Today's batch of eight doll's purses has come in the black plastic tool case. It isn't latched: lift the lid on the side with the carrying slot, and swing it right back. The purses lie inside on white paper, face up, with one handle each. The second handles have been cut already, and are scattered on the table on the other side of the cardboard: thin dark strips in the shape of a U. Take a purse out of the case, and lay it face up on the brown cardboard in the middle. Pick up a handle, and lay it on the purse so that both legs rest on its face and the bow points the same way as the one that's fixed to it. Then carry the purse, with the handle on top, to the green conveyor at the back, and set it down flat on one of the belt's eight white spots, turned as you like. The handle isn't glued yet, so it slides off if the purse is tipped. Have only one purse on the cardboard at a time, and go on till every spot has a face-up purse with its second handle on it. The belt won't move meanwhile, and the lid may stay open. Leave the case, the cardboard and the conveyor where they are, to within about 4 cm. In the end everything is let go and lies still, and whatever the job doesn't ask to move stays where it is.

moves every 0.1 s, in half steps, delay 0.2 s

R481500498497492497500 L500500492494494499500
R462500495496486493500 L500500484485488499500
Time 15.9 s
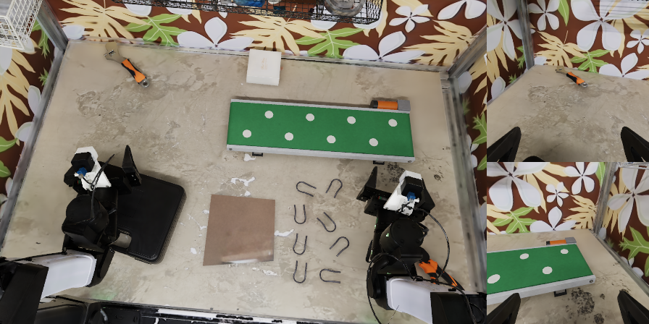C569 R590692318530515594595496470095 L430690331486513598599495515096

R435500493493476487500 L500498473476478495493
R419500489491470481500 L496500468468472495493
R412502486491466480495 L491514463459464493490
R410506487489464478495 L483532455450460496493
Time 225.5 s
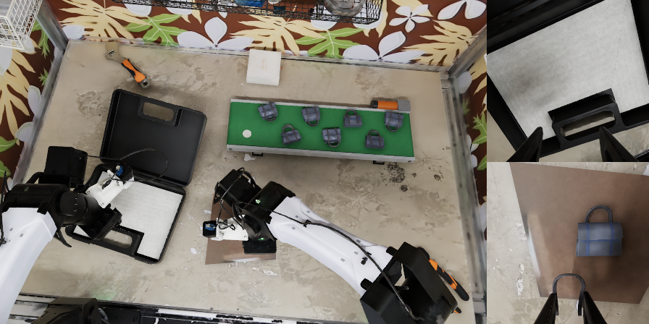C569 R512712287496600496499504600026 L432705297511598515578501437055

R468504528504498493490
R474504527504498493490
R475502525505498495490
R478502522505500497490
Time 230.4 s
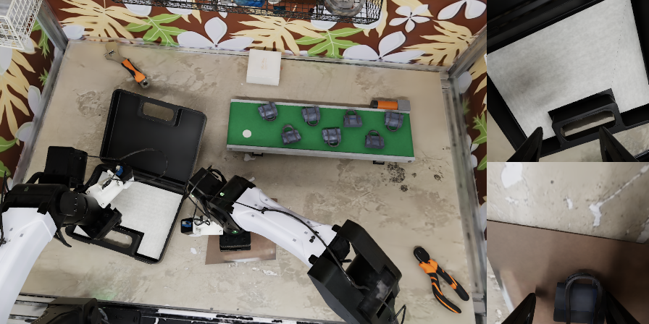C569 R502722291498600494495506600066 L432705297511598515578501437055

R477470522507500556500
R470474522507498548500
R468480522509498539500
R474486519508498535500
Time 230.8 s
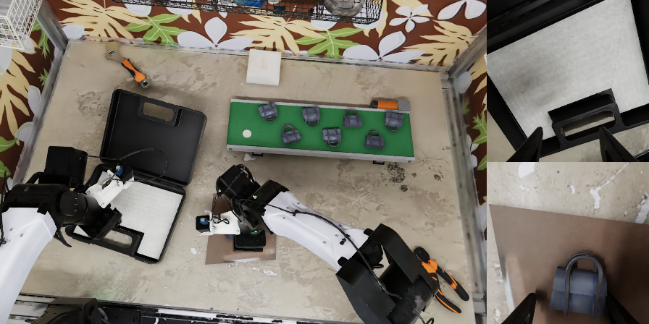C569 R505722290477597492496507600066 L432705297511598515578501437055

R479486517507498527500
R481486515505498519500
R485486514505500513500
R489486513505500511500
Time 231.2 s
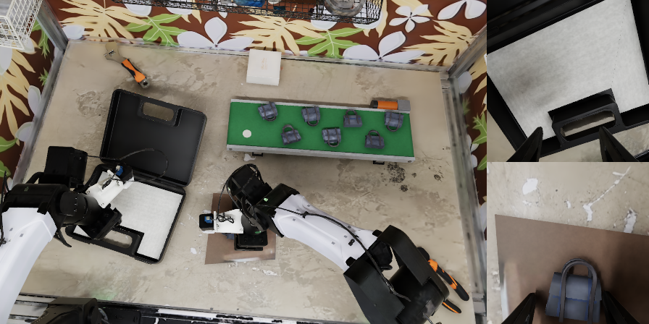C569 R503722291465594493494505600066 L432705297511598515578501437055

R492488510504502507500
R494488510504502507500
R496488509503502505500
R498488509
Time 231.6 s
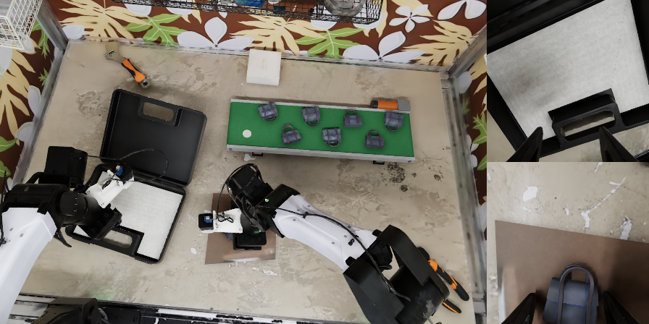C569 R501722292463593494493504600066 L432705297511598515578501437055

R499488506
R499488504
R497490503
R497490503
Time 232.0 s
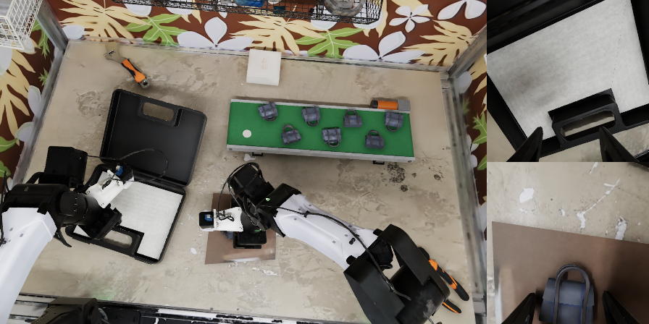C569 R501721292462592494494503600066 L432705297511598515578501437055

R498494500
R498496500
hold
hold
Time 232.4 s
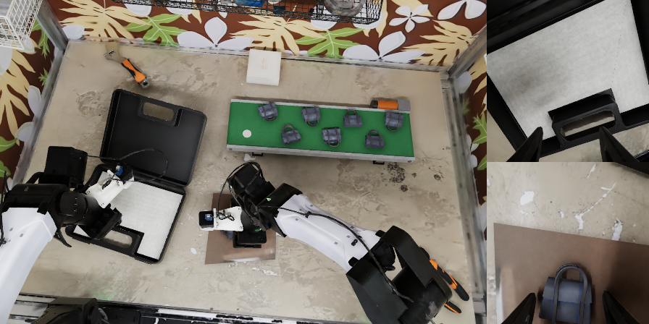C569 R501720293461592495494503600066 L432705297511598515578501437055

hold
R500500498500510500500
R499500496500520500500
R499500496500526500493
R501502498500526498493
R500504500501518498486
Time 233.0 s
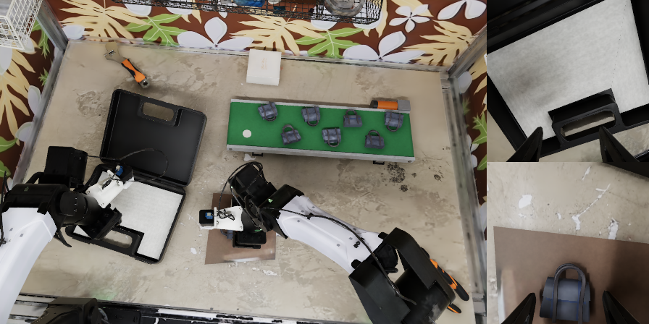C569 R501720293460591497499503600064 L432705297511598515578501437055

R500506500501512498487
R502508501503506495492
R502508500503504495500
R502508500503502495500
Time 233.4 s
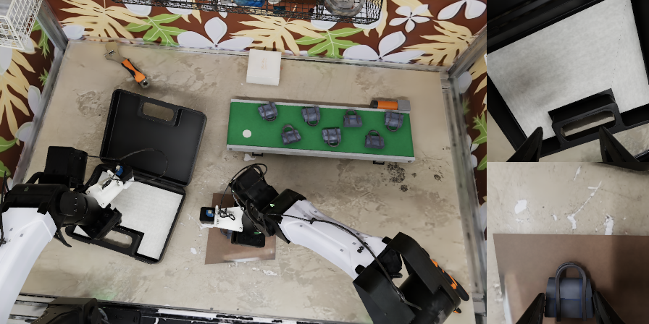C569 R501719292459591499507504600047 L432705297511598515578501437055

R501506498
R504506499
R502504500501500498493
R502502500500500500493
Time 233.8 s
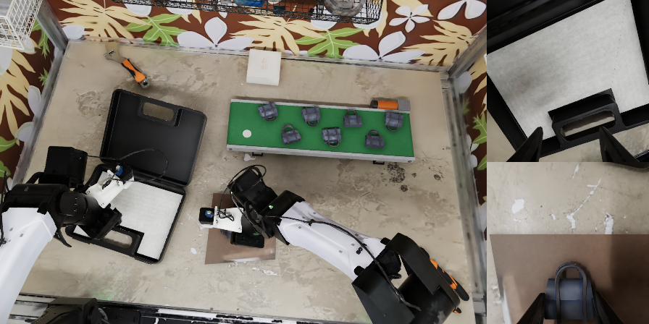C569 R501720292460592500508503600047 L432705297511598515578501437055

R500500500500500500490
R500500500500500500493
R500486502500500500493
R501472504
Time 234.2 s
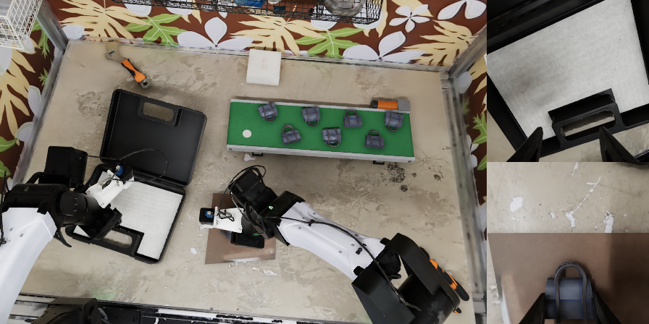C569 R501720292461592501508503600044 L432705297511598515578501437055

R503458528500512500490
R502446553500524502490
R505446579500534502490
R513454589500542502490
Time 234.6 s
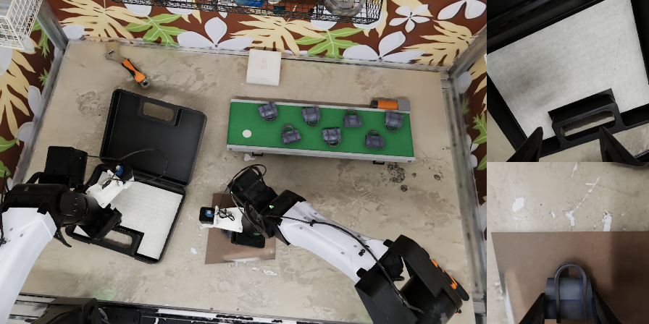C569 R501718293461592501510503599044 L432705297511598515578501437055

R520466592498544499490
R522480589495546497490
R519490588493546496490
R522494589491546496490
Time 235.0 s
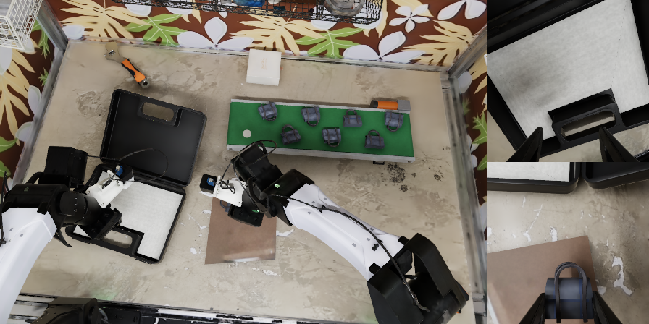C569 R501708306459591512529500596044 L432705297511598515578501437055

R522494589491548496490
R522492591493548496490
R524498591493548496490
R524504593493548496490
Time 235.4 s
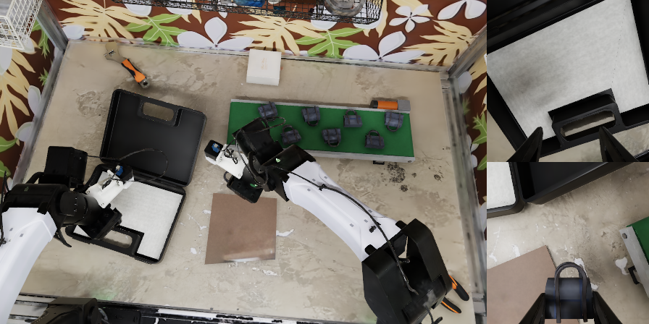C569 R503703322464591521552501586044 L432705297511598515578501437055

R527514594491550496490
R529520594491550496490
R529522588493548496490
R527522578493544496490
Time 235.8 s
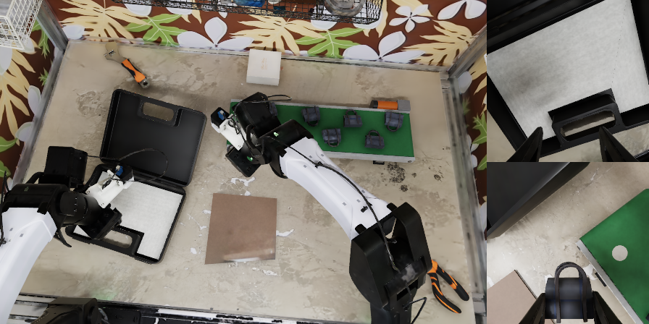C569 R504701335468591528567501574044 L432705297511598515578501437055

R526522564493538496490
R523528552493532498490
R524534541493526496490
R523538536493522496490
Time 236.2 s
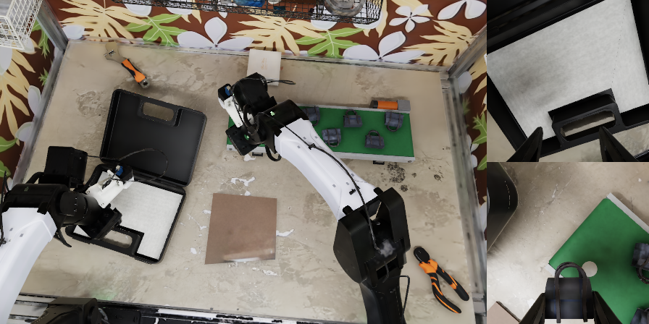C569 R505702346474591533580502559044 L432705297511598515578501437055

R520536532495518495490
R517532529495516497490
R516534523497512497490
R515534519498508499490
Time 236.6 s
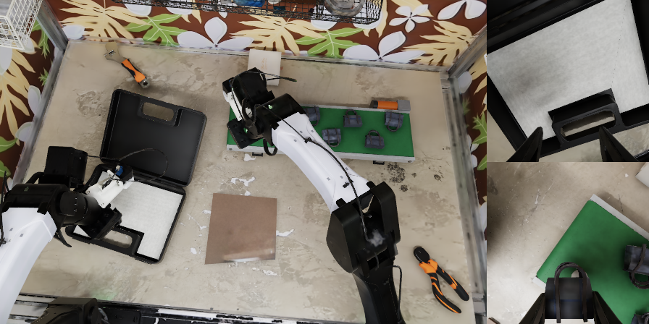C569 R506704350478592533586502552044 L432705297511598515578501437055

R514538515497506497490
R514542515497506497490
R513542513497504497490
R515542513
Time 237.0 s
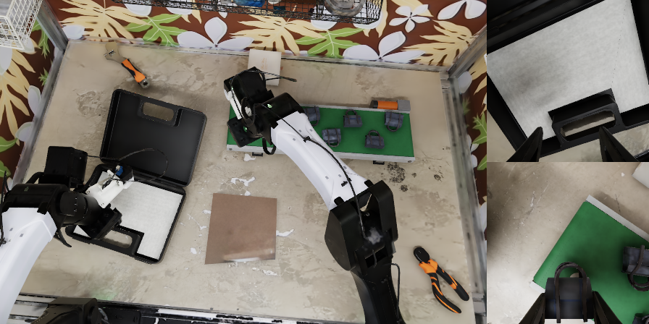C569 R506705351478591534587502550044 L432705297511598515578501437055

R515538511
R513536511
R513534513
R513534511
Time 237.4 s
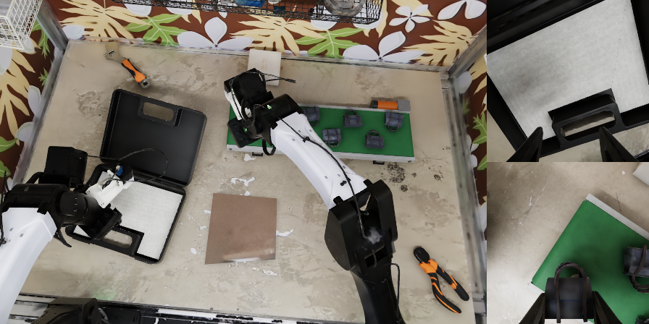C569 R506706351478592534587502549044 L432705297511598515578501437055

R513530509
R510516506
R503504503
R499496502
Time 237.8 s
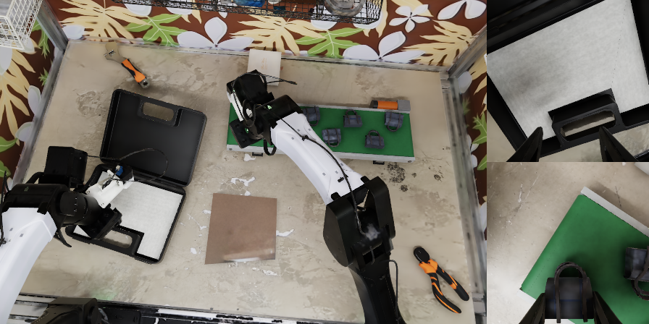C569 R508710352480592533588502548044 L432705297511598515578501437055

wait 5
R498504500
R498512500
R498514500
R500518498
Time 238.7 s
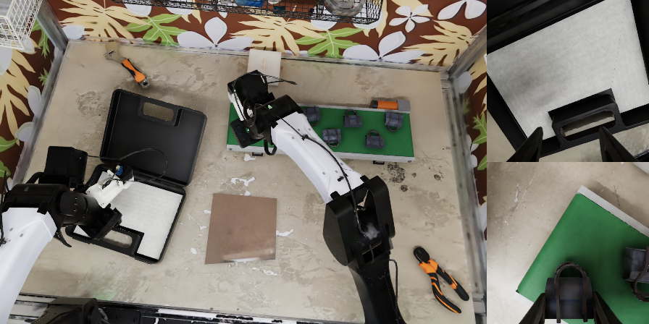C569 R508710353480592533588502548044 L432705297511598515578501437055

R501518496498500500514
R501516496
R501510496498500500520
R501506496498500499511
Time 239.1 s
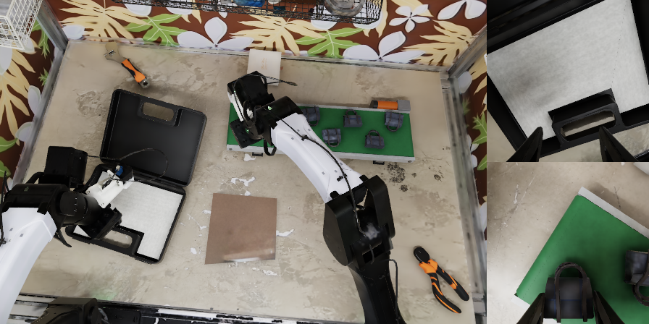C569 R508711353480592534588502548052 L432705297511598515578501437055

R501490496498500499506
R501474496
R503450489
R508434482
